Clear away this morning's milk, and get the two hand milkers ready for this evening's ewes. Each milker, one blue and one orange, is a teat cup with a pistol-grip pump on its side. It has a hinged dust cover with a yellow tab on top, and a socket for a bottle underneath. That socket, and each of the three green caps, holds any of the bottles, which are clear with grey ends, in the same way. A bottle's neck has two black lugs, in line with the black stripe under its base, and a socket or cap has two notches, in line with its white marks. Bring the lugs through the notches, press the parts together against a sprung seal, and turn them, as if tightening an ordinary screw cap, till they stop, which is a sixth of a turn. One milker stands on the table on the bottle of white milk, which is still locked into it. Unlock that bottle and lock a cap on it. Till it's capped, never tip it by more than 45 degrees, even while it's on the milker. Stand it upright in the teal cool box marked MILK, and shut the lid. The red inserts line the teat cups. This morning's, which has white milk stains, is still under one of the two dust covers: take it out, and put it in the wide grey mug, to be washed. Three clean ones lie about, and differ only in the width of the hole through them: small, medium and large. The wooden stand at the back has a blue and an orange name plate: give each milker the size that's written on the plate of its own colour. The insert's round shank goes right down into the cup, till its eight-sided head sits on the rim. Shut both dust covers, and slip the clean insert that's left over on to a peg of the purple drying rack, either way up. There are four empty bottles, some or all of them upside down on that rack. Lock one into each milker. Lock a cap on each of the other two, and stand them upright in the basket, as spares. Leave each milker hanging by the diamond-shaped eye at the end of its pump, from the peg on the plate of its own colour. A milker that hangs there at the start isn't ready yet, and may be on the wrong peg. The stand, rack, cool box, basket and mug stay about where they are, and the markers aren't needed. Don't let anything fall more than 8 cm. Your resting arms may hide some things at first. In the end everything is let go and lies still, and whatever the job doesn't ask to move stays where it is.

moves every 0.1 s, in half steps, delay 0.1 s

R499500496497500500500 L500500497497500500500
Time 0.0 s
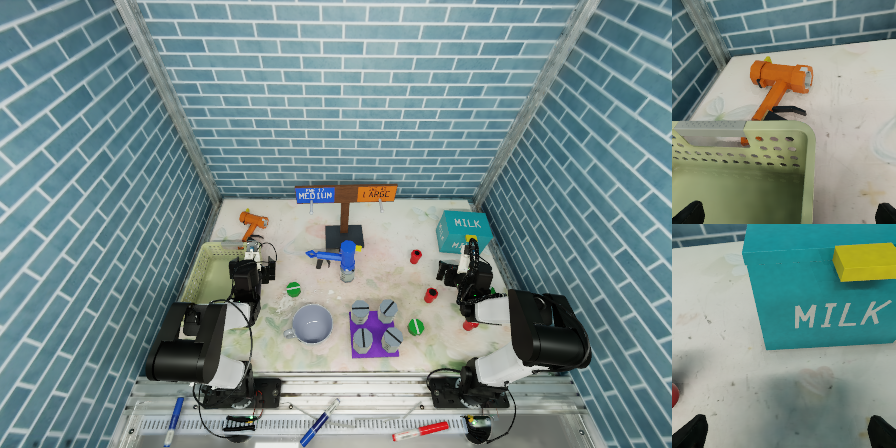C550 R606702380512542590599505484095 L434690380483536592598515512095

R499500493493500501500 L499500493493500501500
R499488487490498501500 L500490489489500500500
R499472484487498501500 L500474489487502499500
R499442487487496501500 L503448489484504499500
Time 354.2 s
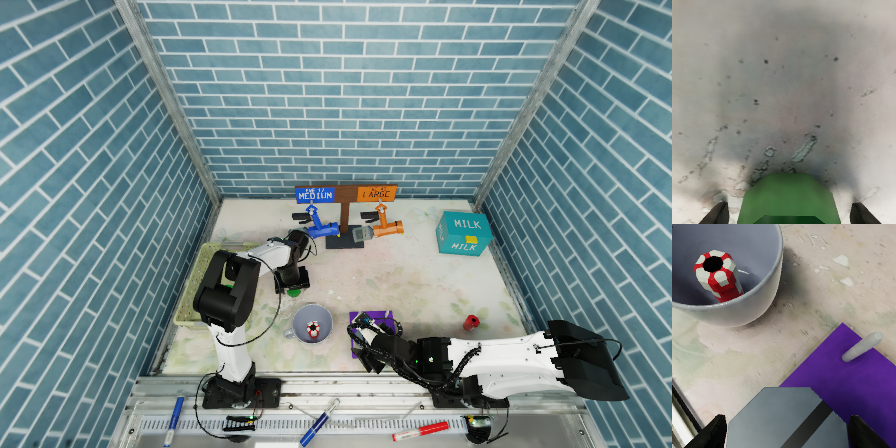C550 R520700314444566550569504572072 L467716362503600503597497523068

hold
hold
R500500500500502500460 L499500501500500500460
R500498500500502500460 L499500501500500500460
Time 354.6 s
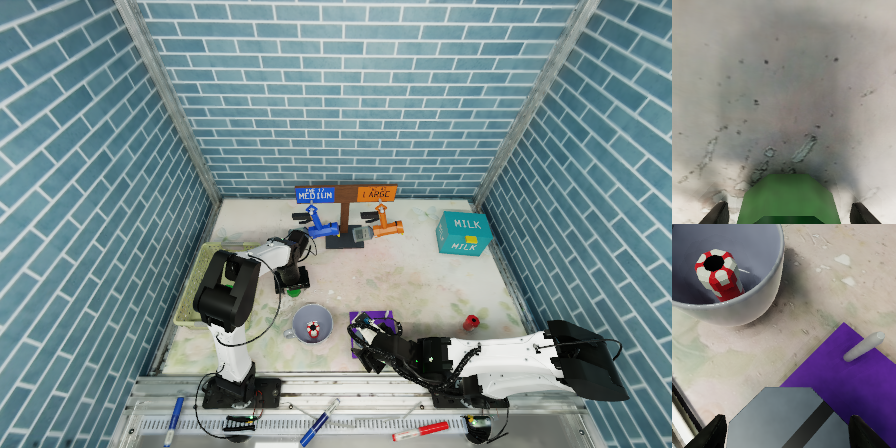C550 R520700314443566549569504573063 L467716362502600503597497523059

R500498500500502500460 L500498500500500500460
R500498500500502500460 L500498500500500500460
R500498500501502499460 L500498500500500500460
R501498501501502499460 L500498500500500500460
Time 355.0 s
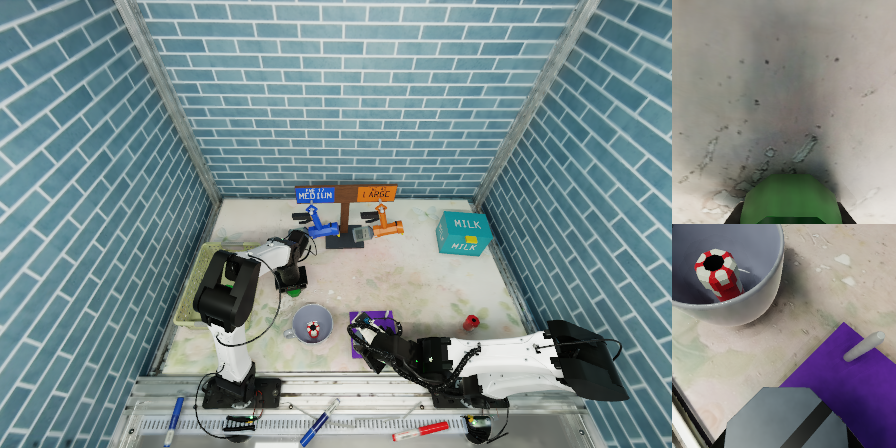C550 R520700314443566549569504573050 L467716362502600503597497523046

hold
R501498504
hold
hold
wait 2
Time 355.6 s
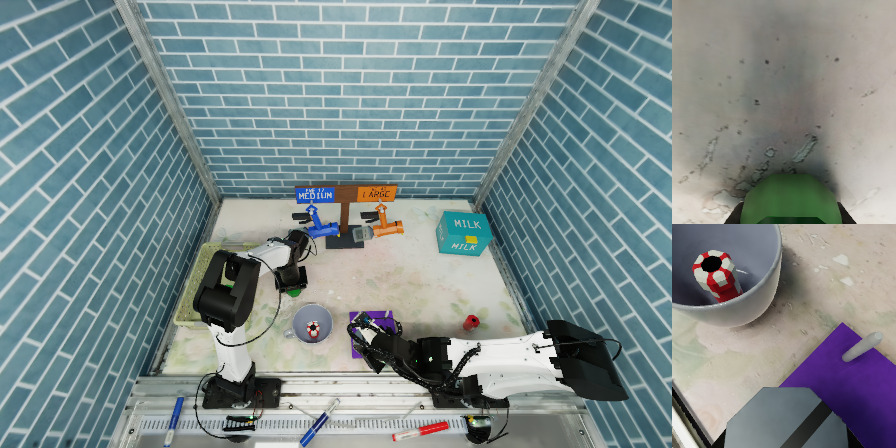C550 R520700314444566550569504572050 L467716362502600503597497523046

hold
hold
hold
hold
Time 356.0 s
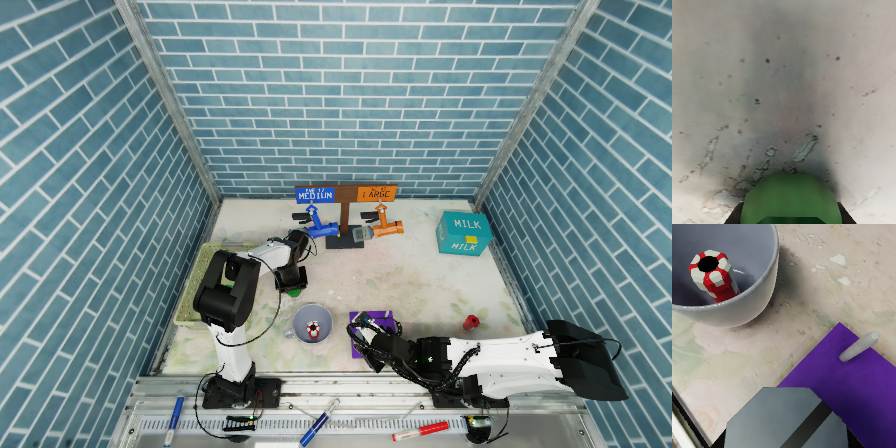C550 R520700315445566551570503572050 L467716362502600503597497523046

hold
R504494499499498499490 L499490496497500500490
R510490496497498494490 L497480492496500501490
R511468494499498493490 L501454493499500499490
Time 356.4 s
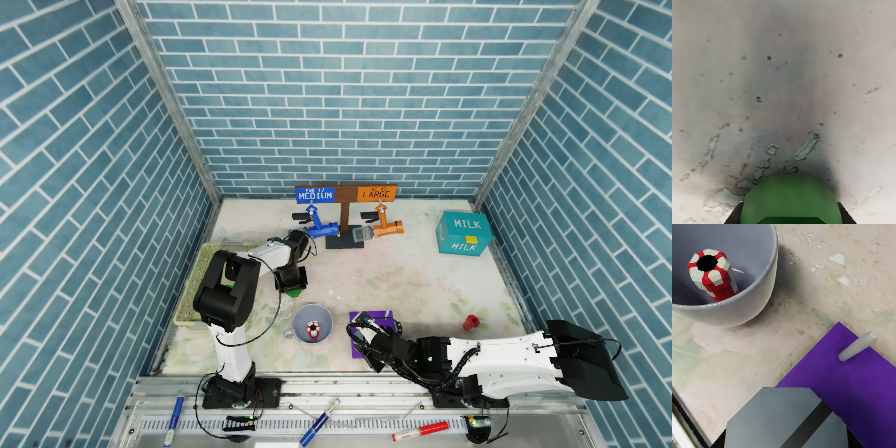C550 R521700315445567551570503572050 L467716361502600502597498523046

R511446494499498493490 L508428500506500494490
R508422497500498497490 L520400500521500487490
R507412499 L528382497534502480490
R504414499501500501490 L535382479540504475490
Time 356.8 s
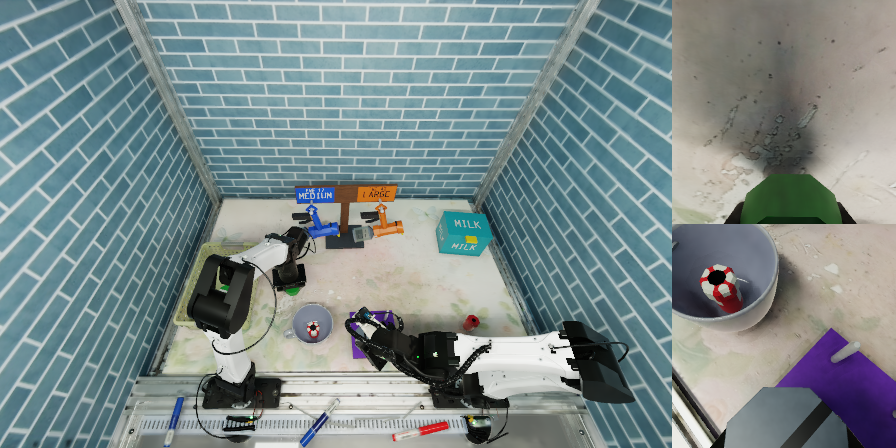C550 R521692315447568550570502572050 L467707360503600505597496523046

R503420500500500503490 L535396462538504473490
R499434496497498506490 L531414452534504472490
R494444492494496508490 L533420456535506470490
R492462492494494508490 L527442476527504476490
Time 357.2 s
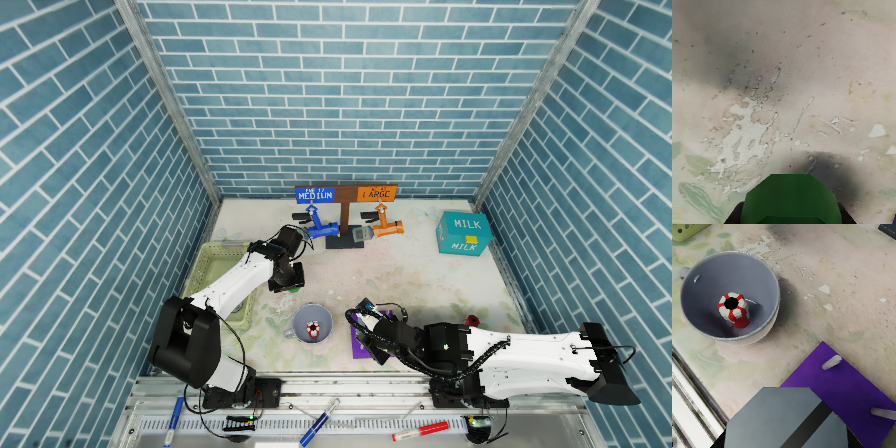C550 R521680315447568550570502572050 L470691353514596524596481519046

R482464493486494517490 L528444477530504473490
R473462496480492525490 L528444475533504470490
R465452510473496535490 L528438463537506466490
R458446520469496542490 L530426465542508463490
